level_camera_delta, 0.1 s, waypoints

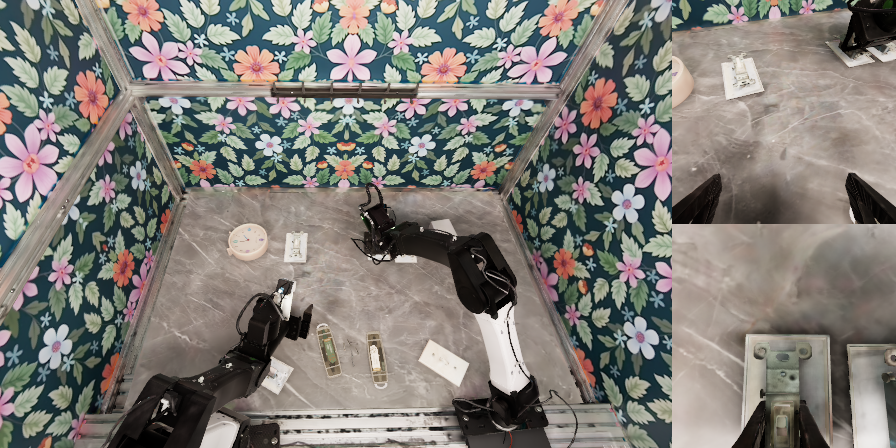R 145 900 622, 0 84 54, 100 0 0, 21. L -98 839 392, 29 48 83, 95 -1 -32, 91. Camera 923, 1 79 61, 100 -2 0

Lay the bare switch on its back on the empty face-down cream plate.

R501501497498499499515 L500500500501500500501
